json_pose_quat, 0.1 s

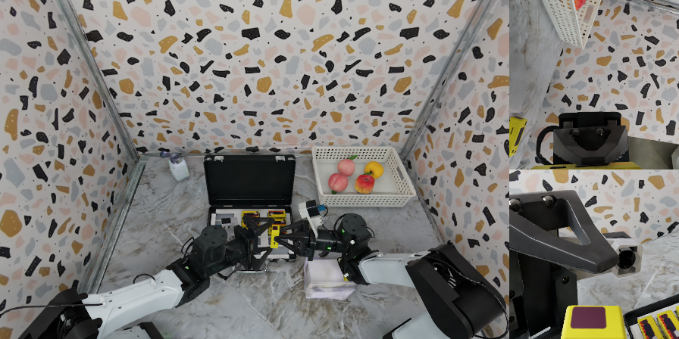R 248 -17 202, 10 99 1, 93 -9 -34, 24. L 248 12 201, 54 -81 -22, 34 -3 94, 94. Camera -126 47 873, 67 0 -74, 1 -100 0
{"right": {"position": [0.248, -0.017, 0.202], "rotation": [0.561, -0.596, -0.372, -0.438], "gripper": 0.024}, "left": {"position": [0.248, 0.012, 0.201], "rotation": [0.617, 0.710, 0.325, 0.098], "gripper": 0.094}}

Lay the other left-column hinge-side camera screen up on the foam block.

{"right": {"position": [0.241, -0.045, 0.193], "rotation": [0.515, -0.677, -0.346, -0.395], "gripper": 0.018}, "left": {"position": [0.241, 0.035, 0.199], "rotation": [0.614, 0.713, 0.325, 0.093]}}
